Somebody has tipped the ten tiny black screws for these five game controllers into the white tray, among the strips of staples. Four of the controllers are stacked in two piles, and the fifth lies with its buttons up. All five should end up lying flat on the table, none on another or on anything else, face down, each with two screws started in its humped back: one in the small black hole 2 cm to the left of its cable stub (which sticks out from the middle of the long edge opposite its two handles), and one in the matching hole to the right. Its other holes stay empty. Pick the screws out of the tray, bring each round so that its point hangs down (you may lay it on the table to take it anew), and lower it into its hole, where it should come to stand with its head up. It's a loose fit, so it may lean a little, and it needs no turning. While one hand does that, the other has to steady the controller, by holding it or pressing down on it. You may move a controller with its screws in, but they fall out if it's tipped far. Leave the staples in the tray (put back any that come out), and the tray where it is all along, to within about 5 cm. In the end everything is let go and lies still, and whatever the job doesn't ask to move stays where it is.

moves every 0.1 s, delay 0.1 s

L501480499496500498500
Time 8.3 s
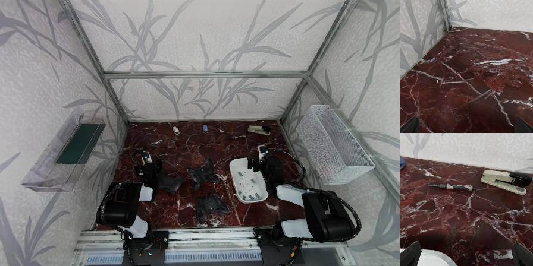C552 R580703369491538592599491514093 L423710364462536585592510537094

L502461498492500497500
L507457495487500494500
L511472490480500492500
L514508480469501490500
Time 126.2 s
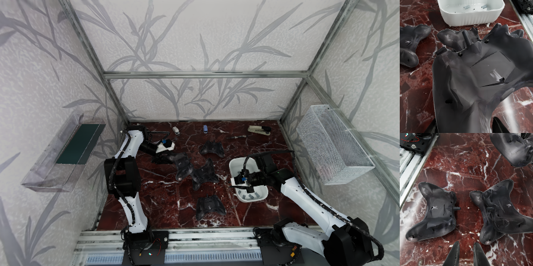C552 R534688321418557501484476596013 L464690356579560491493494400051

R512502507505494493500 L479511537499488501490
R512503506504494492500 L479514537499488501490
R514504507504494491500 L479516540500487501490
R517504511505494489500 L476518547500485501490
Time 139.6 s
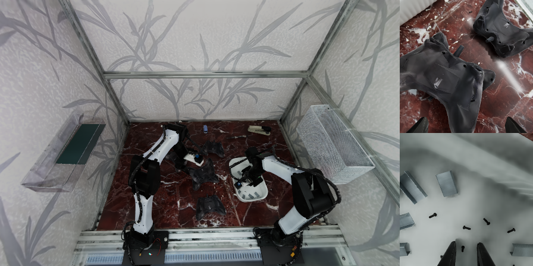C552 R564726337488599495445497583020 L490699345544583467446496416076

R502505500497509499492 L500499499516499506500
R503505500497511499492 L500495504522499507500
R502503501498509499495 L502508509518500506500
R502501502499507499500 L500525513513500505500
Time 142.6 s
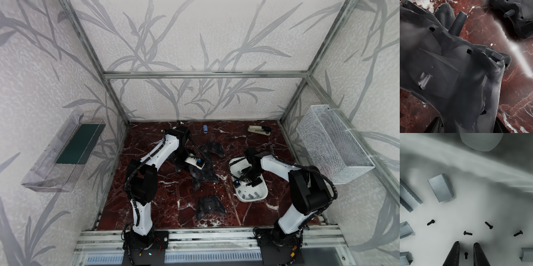C552 R564728337489599492454502589013 L487702348535593485451504413051

R501502500 L504457460499486492490
R501502500 L507466458499484490490
R501502500 L509476459499481489490
R501502500 L509481467499485490490
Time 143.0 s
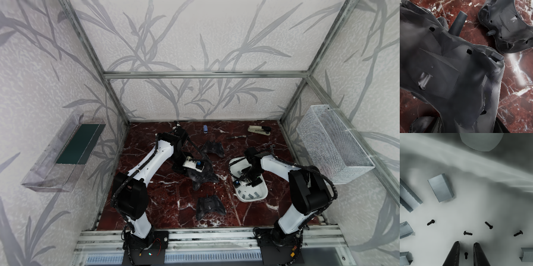C552 R564728337489599492454502589013 L485694337536593489465503406051

R501502500 L512477468501483488490
R501502500 L513476468502481487490
R501502500 L511480473502484488490
R501502500 L511478469501483488490
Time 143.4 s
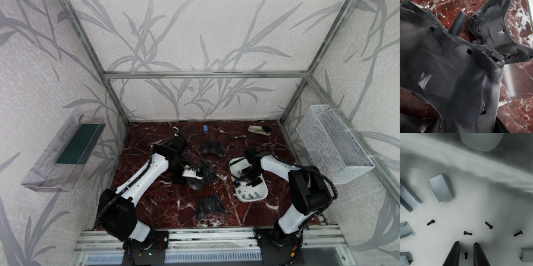C552 R564728337489599492454502589013 L485694325538592493482500402051

R501502500 L512479469502481487490
R501502500 L511482474502485488490
R501502500 L509480471502483489490
R501502500 L509480472502480489490
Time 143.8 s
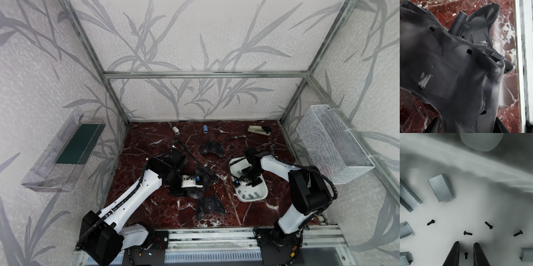C552 R564728337489599492454502589013 L485692314542591498498499400051

R501502500 L509484477502484490490
R501502500 L508483476502484489490
R501502500 L508484481502483489490
R501502500 L507486479503483490490
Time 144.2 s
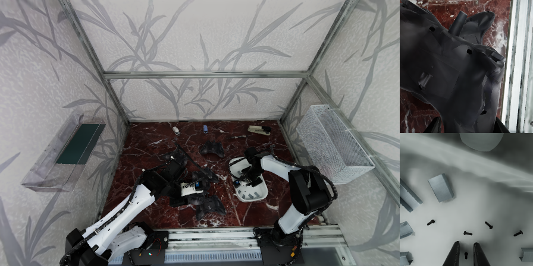C552 R564728337489599492454502589013 L485692305543590504514498401051

R501502500 L508484487503488490490
R501502500 L509484492504488490490
R501502500 L509485494503489490490
R501502500 L509486492504491490490
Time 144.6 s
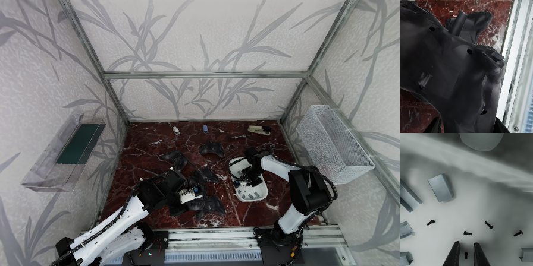C552 R564728337489599492454502589013 L485692299542590509526497404051

R501502500 L509484493504492489490
R501502500 L509484495504493490490
R501502500 L509485496504494490490
R501502500 L509485496504494490490
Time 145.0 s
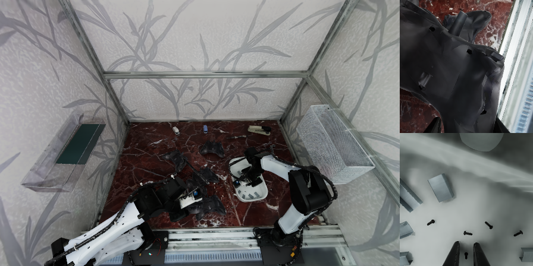C552 R564728337489599492454502589013 L485691295542590512533497406051

R501502500 L508486495504494490490
R501502500 L508485497504496490490
R501502500 L508486500504497490490
R501502500 L508486502504499491490
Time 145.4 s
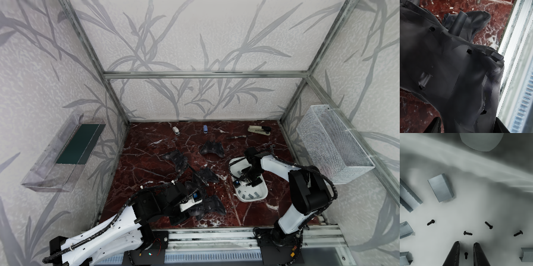C552 R564728337489599492454502589013 L485691293542590514538497408051

L509486502504500491490
R501502500 L510486501504501491490
R501502500 L510486501504501490490
R501502500 L509487502504501491490
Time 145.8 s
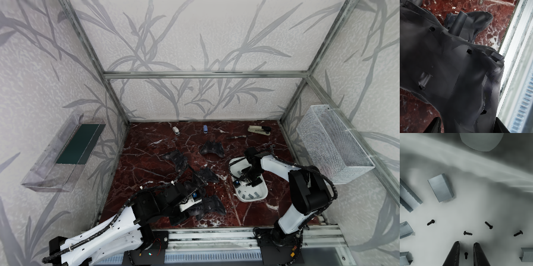C552 R564728337489599492454502589013 L485691293542589516540497408051

R501502500 L508490503503501493490
R501502500 L507494502502501496490
R501502500 L505497501
R501502500 L503498500
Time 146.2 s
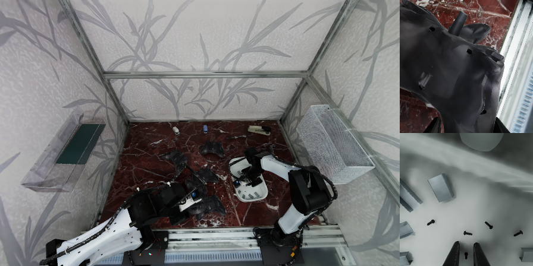C552 R564728337489599492454502589013 L486688293548586519539498408051

R501502500 L502499499
R501502500
R501502500
R501502500
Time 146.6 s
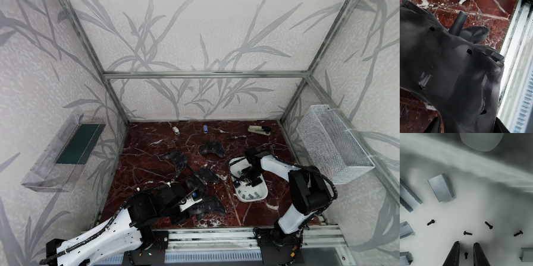C552 R564728337489599492454502589013 L487688293549585519539498408051

R501502500
R501502500
R501496500502500500500
R501491500504500501500
R502492500503500501500
R502493501503500501500
R502493501
R501493500
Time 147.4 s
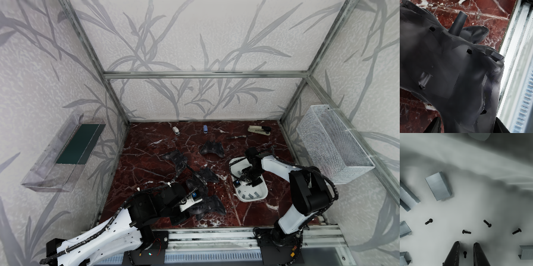C552 R564728337488599493454500589013 L487688293548585519539498408051

R501496500501500500500
R501498500500500500500
R501498500
R501498500
R501498500
R501498500
R501500500499499499500
R500502499
R500502499
R500502499
R500502499
R500502500
R500502499
R500502499
R500502500
R500502499
R500502499
R500502500
R500502499
R500502499
R500502499
R500501500
R500500500
R500500500500499499488
R500500500500499500488
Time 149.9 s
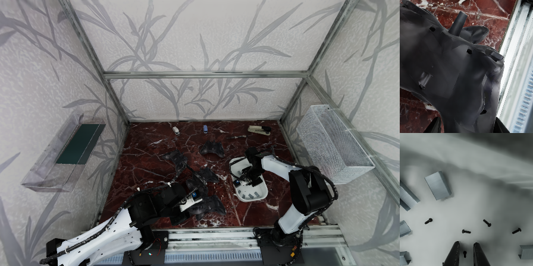C552 R564728337488599493455501589008 L487688293548586519539498408051

hold
R500500498
R500500497
R500500497
R500500498
R500500498
R500493498
R500487498
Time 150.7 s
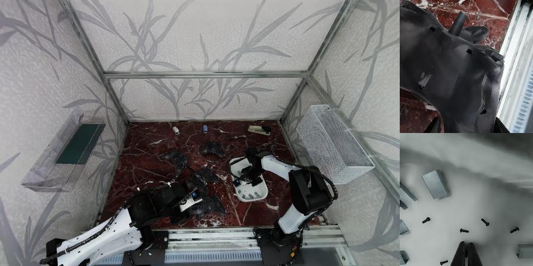C552 R564728338488599494454500589002 L487688293548586519539498408051

R500487498
R500487498
R499489499
R499489500
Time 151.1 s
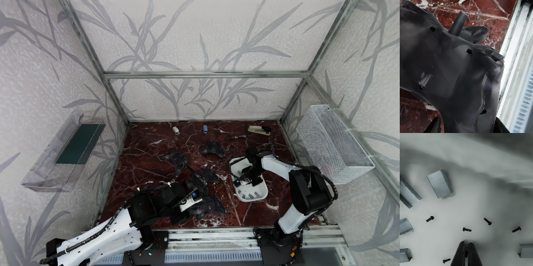C552 R565727337489599492454502589002 L487688293548586519539498408051

R499489501
R499489501
R499490501
R499492501
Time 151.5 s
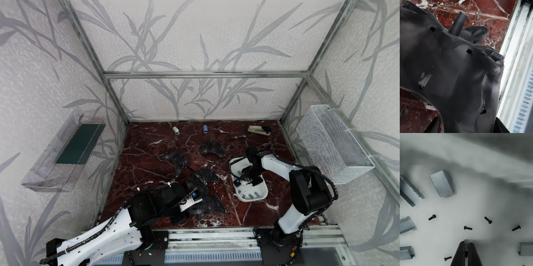C552 R565726337489599492454502589002 L487688293548586519539498408051

R499495500
R499498500
hold
hold
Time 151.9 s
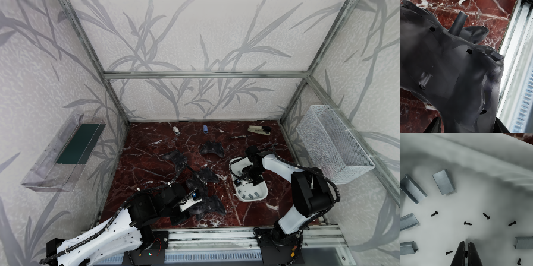C552 R565725337489599493454501589002 L487688293548586519539498408051

hold
R499478500500501502500
R498456500499502504499
R491443496499505511499
R485443487496507517499
R479459474492507521499
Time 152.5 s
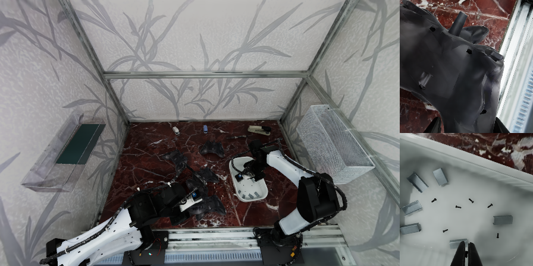C552 R564711340483598497456495589002 L487688293548586519539498408051

R474470470489508524499
R470477472490509525499
R469479474491510526499
R468481474491510527499
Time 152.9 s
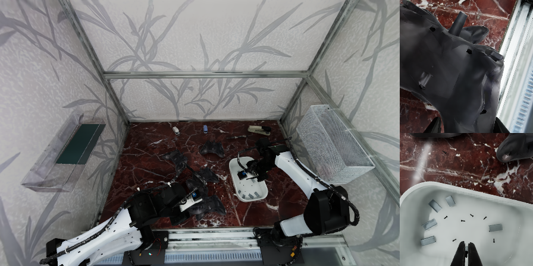C552 R558700333462592495463490592002 L487688293548586519539498408051

R468481475491510528499
R467480477492510528499
R466479480493510529499
R465477483494510529500
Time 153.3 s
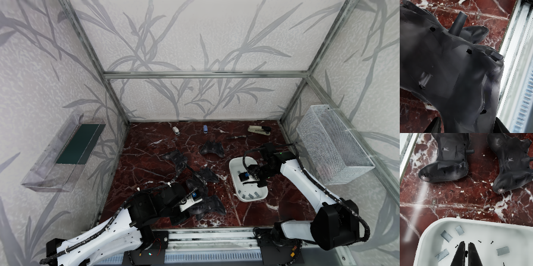C552 R551694325441581493474489596002 L487688293548586519539498408051

R465476485494510529499
R465475486494510529499
R464474486494509530499
R465473487495509530499
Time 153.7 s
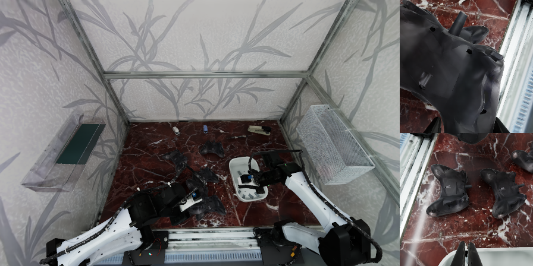C552 R543688318423564497487489599002 L487688293548586519539498408051

R465472488495509530500
R466470490495509530500
R466468492495509531499
R467466494495509530499
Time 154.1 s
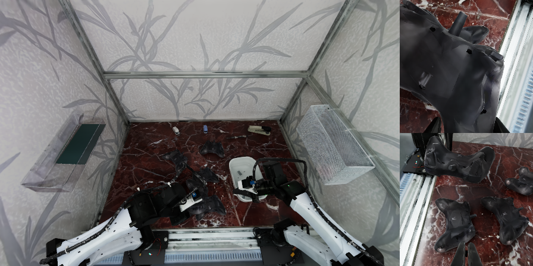C552 R535684310410544503499491600002 L487688293548586519539498408051

R469465497496509529499
R475467502498508524500
R478471509500509519499
R480476512502508516499
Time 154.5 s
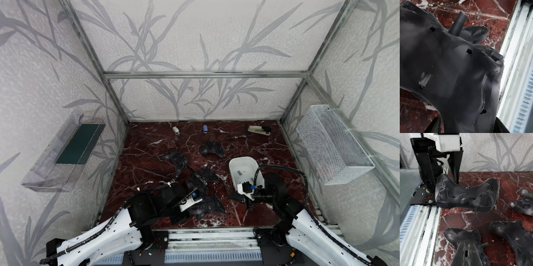C552 R527679305403523505505499600002 L487688293548586519539498408051

R481481511503507514499
R484486510503507512500
R486485509504506511500
R488484508505506511500
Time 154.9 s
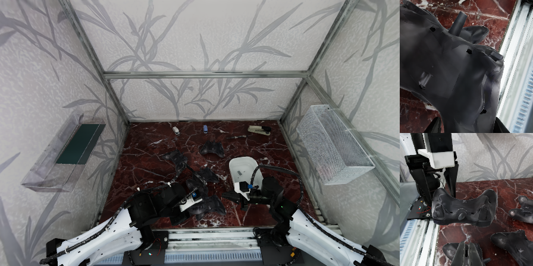C552 R522677305402516509509502600002 L487688293548586519539498408051

R489484507505505511499
R489486506504505510499
R491486506504504509500
R494485506505504508500
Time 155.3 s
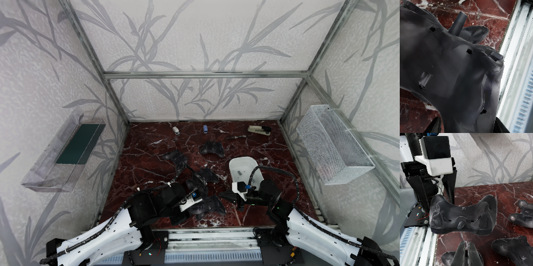C552 R519677306401512511511503599002 L487688293548586519539498408051

R497487506505503507499
R498486504505502507500
R498488503505502507499
R499489502504501506500
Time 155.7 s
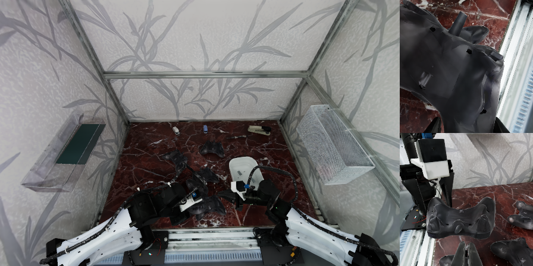C552 R518677307401511512513503599002 L487688293548586519539498408051

R499490502504501506499
R499488502504501505500
R499490502504501504500
R499492501503500503500
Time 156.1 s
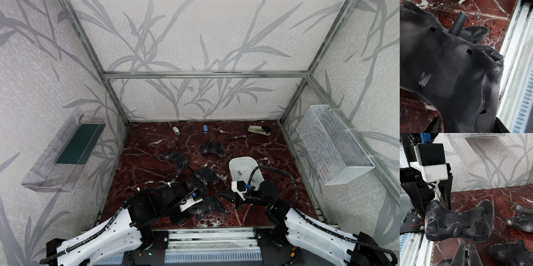C552 R518676307401508514514502599002 L487688293548586519539498408051

R500495500
R500498500
hold
hold
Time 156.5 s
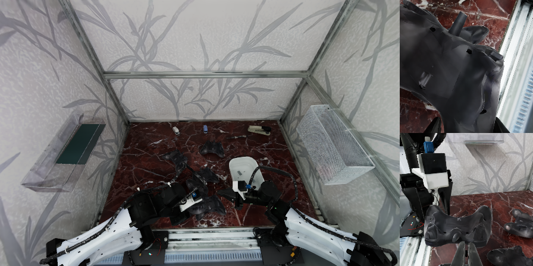C552 R518674307401505514514500599002 L487688293548586519539498408051

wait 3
R495495503502502502499
R490489508505504505499
R485490508505503505500
R484489508504503505500
